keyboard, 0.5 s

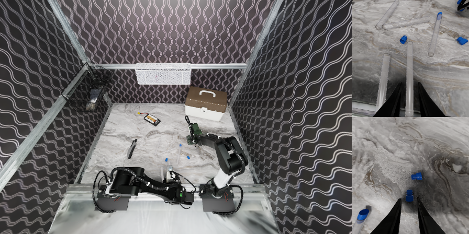R 123 869 482, -11 88 45, 98 0 22, 30. L -29 869 213, -10 71 70, 99 0 14, 31. Camera 891, 0 78 63, 100 0 0

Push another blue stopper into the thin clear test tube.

R> x1 L> f1 x1
